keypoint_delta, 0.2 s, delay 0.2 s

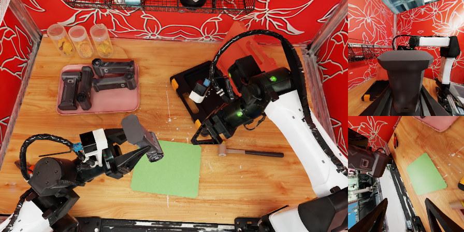R 80 614 227, -70 68 -22, 42 64 64, 73. L -66 539 186, 89 -23 40, 40 -6 -92, 50. Camera 852, 1 91 41, 100 -2 0

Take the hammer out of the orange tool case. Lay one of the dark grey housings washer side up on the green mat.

R469475505520470448416427507 L500492499479488535513482459
